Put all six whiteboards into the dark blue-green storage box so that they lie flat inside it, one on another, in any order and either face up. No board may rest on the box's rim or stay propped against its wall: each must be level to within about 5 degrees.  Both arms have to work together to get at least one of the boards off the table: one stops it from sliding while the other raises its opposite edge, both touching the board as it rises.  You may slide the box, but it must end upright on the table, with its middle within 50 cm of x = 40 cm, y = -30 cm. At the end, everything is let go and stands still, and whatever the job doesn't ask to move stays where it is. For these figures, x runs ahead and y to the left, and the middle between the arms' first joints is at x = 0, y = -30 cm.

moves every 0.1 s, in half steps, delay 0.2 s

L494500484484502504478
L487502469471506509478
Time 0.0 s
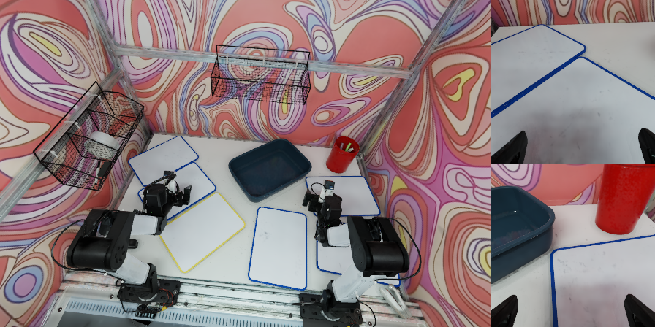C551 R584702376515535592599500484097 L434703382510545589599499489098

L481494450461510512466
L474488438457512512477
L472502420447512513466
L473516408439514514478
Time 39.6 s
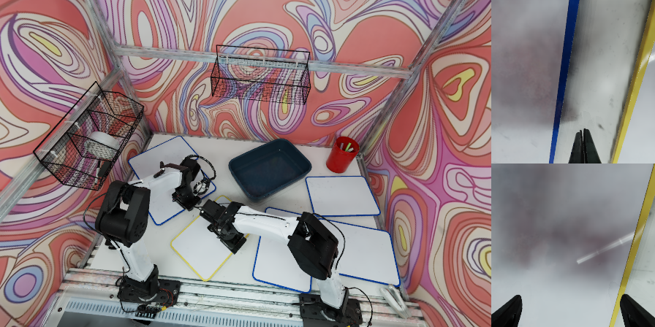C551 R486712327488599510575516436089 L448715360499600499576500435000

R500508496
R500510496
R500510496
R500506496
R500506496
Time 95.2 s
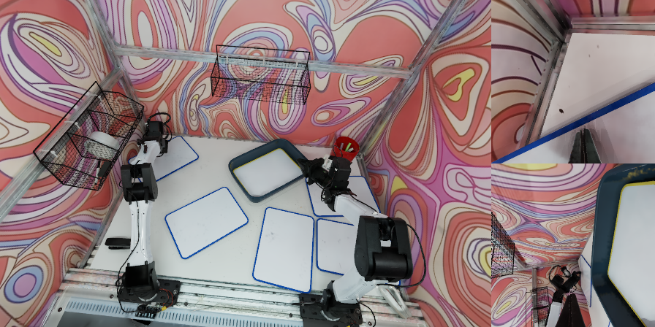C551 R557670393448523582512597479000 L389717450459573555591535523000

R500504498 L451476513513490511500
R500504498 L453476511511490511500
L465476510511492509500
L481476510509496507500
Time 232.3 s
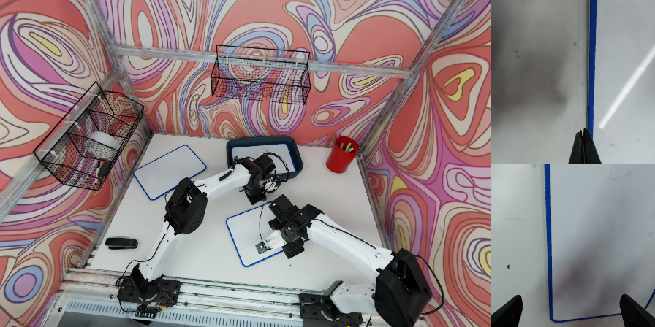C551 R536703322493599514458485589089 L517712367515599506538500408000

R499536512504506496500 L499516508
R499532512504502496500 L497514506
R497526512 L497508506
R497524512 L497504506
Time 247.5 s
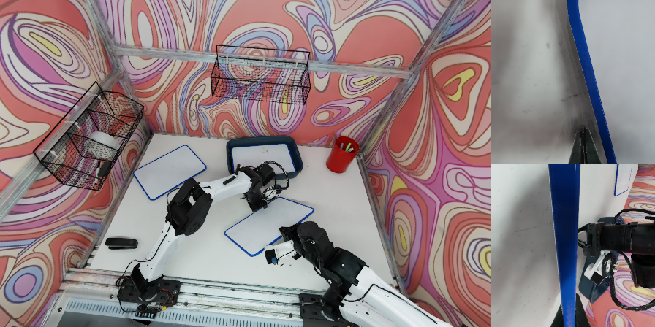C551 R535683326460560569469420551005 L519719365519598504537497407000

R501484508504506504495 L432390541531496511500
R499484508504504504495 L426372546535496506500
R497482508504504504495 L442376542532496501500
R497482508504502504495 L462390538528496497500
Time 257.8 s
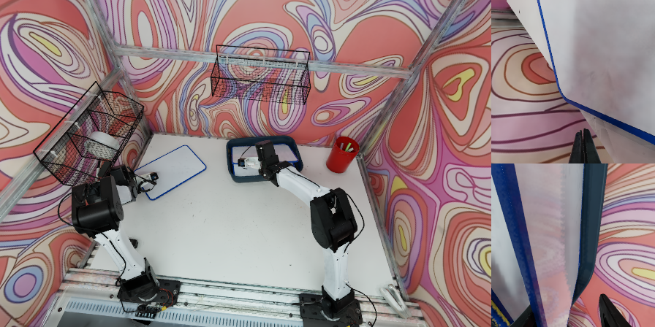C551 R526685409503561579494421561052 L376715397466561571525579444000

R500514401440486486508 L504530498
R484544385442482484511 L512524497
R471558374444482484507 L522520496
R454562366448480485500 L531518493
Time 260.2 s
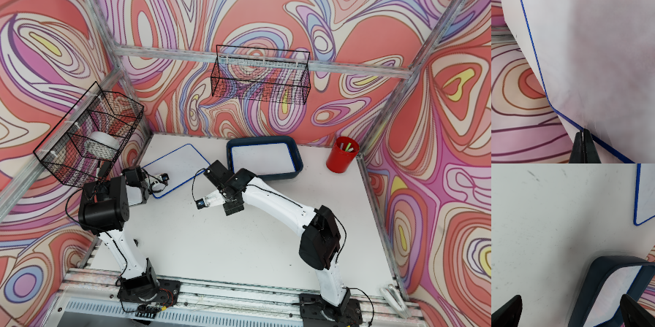C551 R487685357487590542464456582089 L386717397466562571526579444000

R494570406466490477500 L502506498
R497564410468488479500 L502506498
R502554419470490481500 L502506498
R502552419470490481500 L502506498
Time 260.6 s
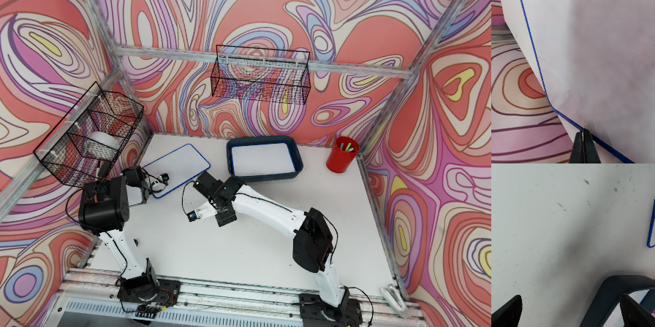C551 R480690348486593535458463583089 L387717397465562571526579444000

R504554421470490479500 L502506498
R513552426472492479500 L502506498
R521550433472492479500 L500506498
R526548439474492479500 L500506498
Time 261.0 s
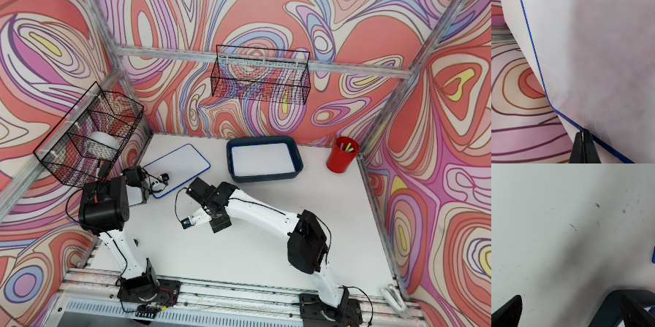C551 R475693343485594531455466582089 L387717397465562571526579444000

R524548441474492479500 L500506498
R524548441473490477500 L500506498
R524548441473490477500 L502504498
R526546441473490477500 L502506498
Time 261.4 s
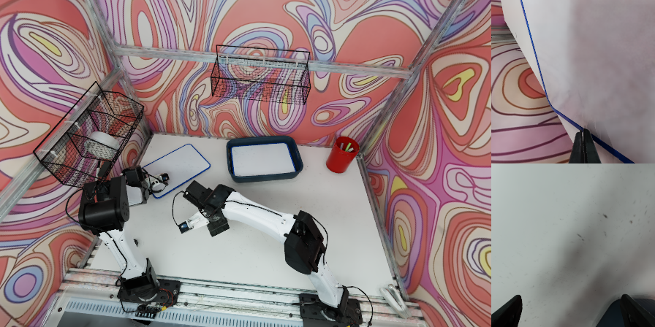C551 R472695340484595527453469582089 L387717397465562571526579444000

R530546443473490477500 L500504498
R533542446476490478500 L502504498
R535538450478492478500 L502504498
R537536452480492478500 L502504498
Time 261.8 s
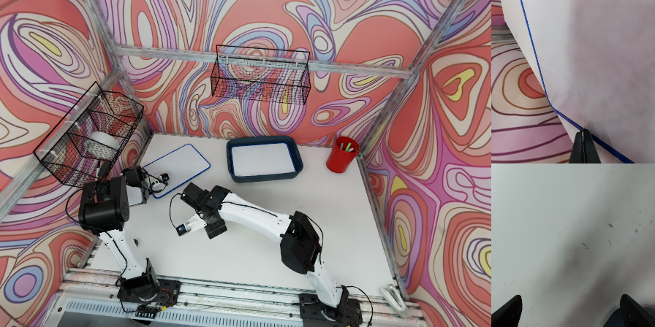C551 R471697339484596524451471583089 L387717397465562571526579444000

R538536454480492478500 L500504498
R538536454480492478500 L500504498
R538536454480492478500 L500504498
R538534458482494478500 L500504498
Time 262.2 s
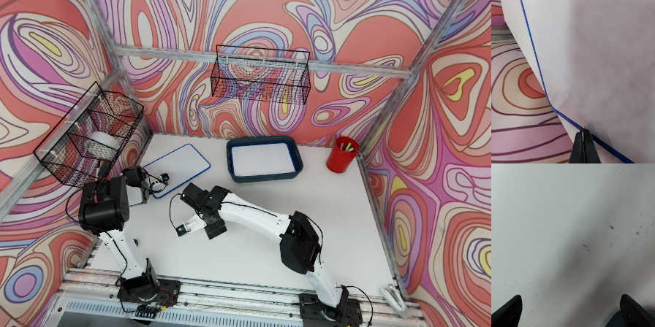C551 R471697338484596523451472582089 L387717397465562571526579444000

R537530466486496479500 L500504498
R532524475488498483500 L502504498
R525514485493500489500 L500504498
R513506493497500494500 L500504498
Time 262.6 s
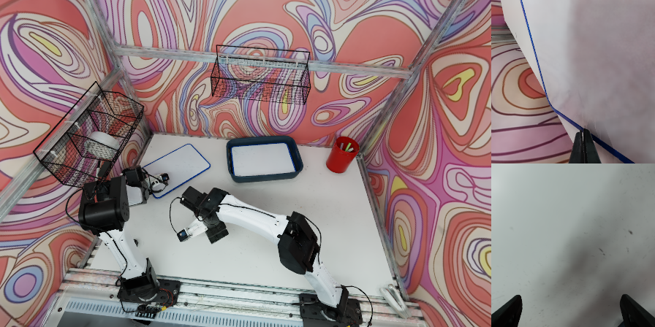C551 R473701333490598516446481582089 L387717397465562571526579444000

R506500499 L500504498
L502504498
R498494504 L500504498
R498494504 L502504498
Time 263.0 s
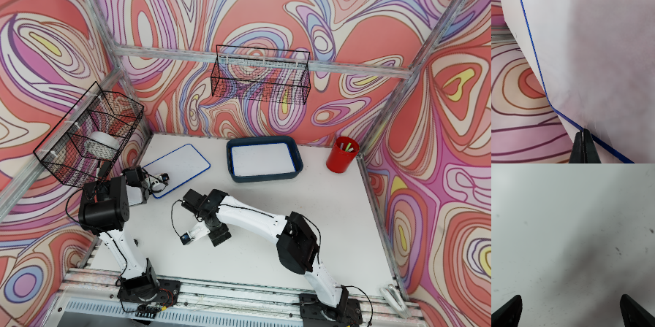C551 R475702332493599514446485583089 L387717397465562571526579444000

R498494504 L500504498
R498494504 L502504498
R498494504 L500504498
R498494502 L502504498
R498496504 L502504498
R498496502 L502504498
R498496502 L504488500501490488500
R498496502 L506472501502480476500
R500494502 L520452514505470467500
R500494502 L533436527506464461500
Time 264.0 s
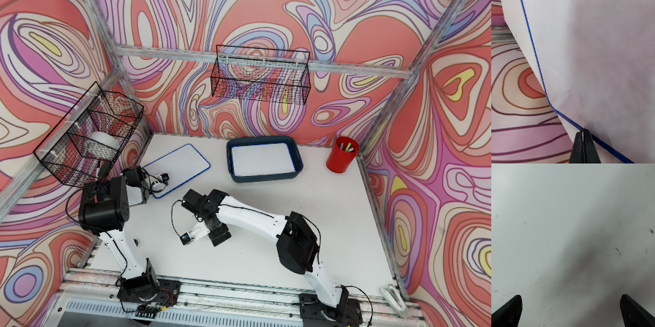C551 R475702332493599514446485583089 L387717397466563570530578444000

R500494502 L547428545512460461500
R500494500 L548420559518456462500
R500494500 L543418570522452464500
R500494500 L538420579527448465500
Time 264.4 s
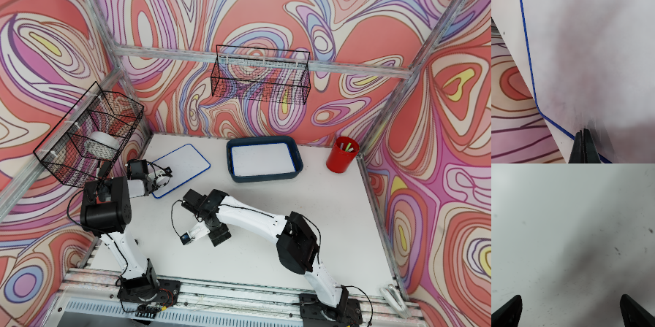C551 R475702332493599514446484583089 L394717398470573561549567444000

R500496500 L535432585527446465500
R500496500 L537448585525446465500
R500496500 L533454587523448466500
R500496500 L529452591525448465500
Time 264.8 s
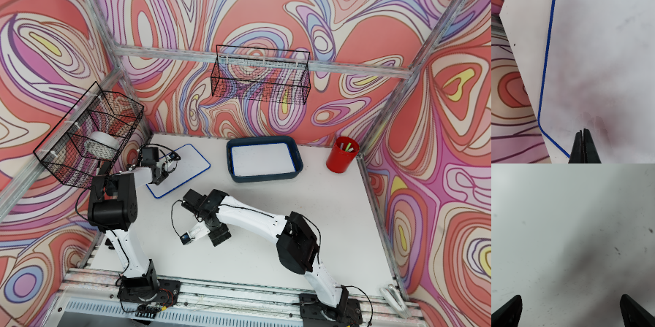C551 R475702332493599514446484583089 L404712406473577557570557456000

R500496500 L520452600527448465500
L515454605527448465500
L504458594525454471500
L498458583526460475500
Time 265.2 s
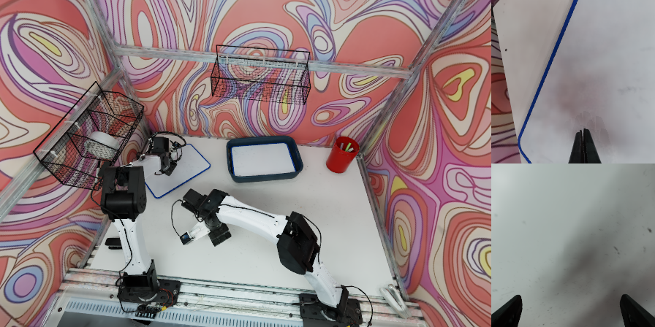C551 R475702332493599515446484583089 L410712417475582552586543473000

L495458571524466477500
L494456575524470479500
L489454573526474483500
L487454570527476485500
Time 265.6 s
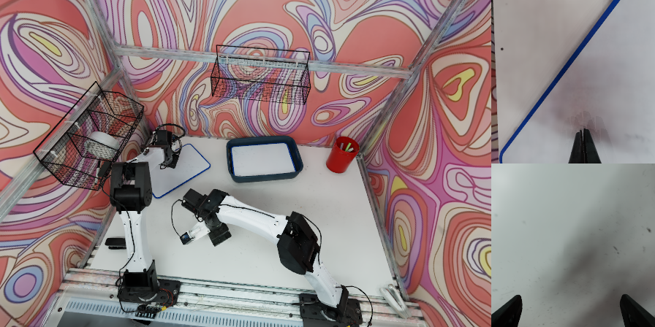C551 R475701332493599515446484583089 L411714424476584548594533489000

L484454564525478487500
L481454566525480487500
L475452569525480489500
L471452567525478489500
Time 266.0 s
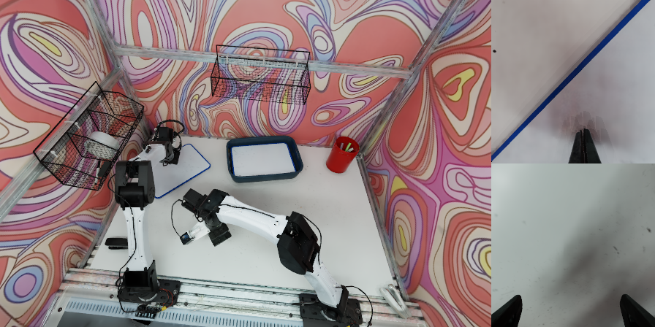C551 R475701332493599515446484583089 L412715429479586547597526497000

L470454563525478489500
L472454559525478489500
L471454555525480489500
L472452557525480489500
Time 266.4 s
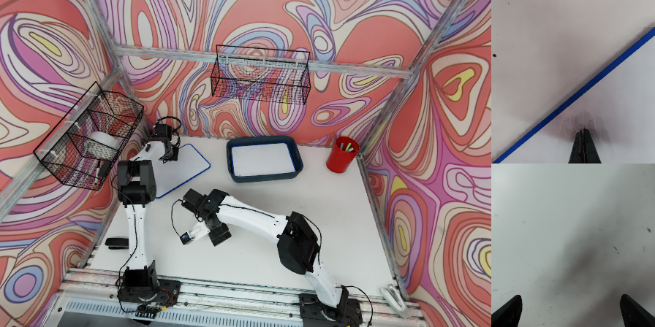C551 R475701332493599515446484583089 L410716433481586546598520504000

L472452559527480489500
L470452559527480489500
L472454557527478487500
L471452555525476487500
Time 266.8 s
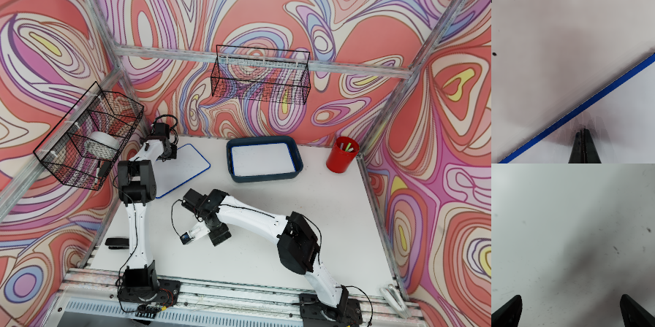C551 R475701332493599515446484583089 L409717435483587546598514511000

L471452555525474485500
L471454553525474485500
L475460547525478489500
L478466542524484496500
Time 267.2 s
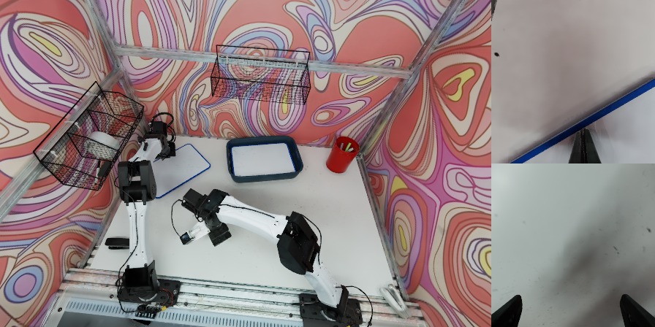C551 R475701332493599515446484583089 L407717438486588546598506519000

L480470540522488500500
L480476540522490502500
L480476540522492502500
L480476540522492502500
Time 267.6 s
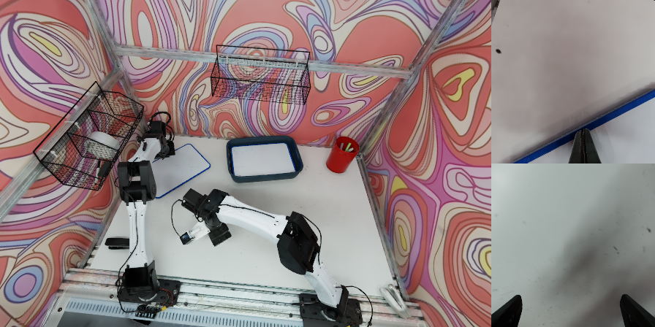C551 R475701332493599515446484583089 L406717438487588546597502524000

L480476538521492504500
L480476536521492504500
L480476536519492504500
L480476536519492504500
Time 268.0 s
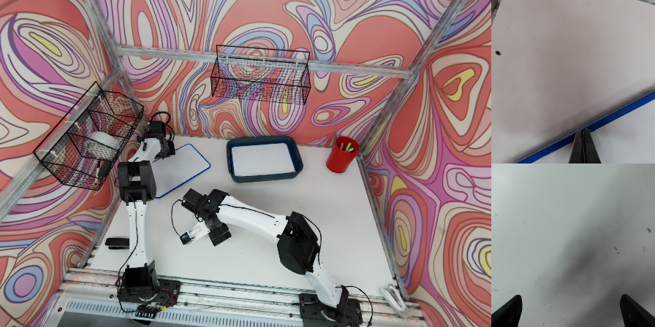C551 R475701332493599515446484583089 L406717439487588547597501524000

L481476534518494502500
L483476530516496502500
L486478524512496503500
L494476519510498503500
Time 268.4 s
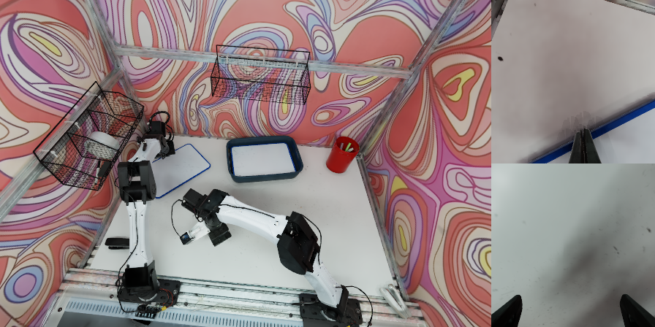C551 R475701332493599515446484583089 L405717441487586549597500526000

L499476514508500503500
L501478510506500503500
L503484506
L504486502
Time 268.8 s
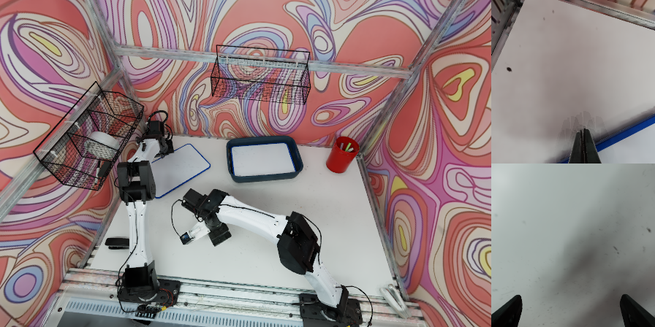C551 R475701332493599515446484583089 L404716443485584553596500528000

L504488502
L504490500
L502490500
L502490500
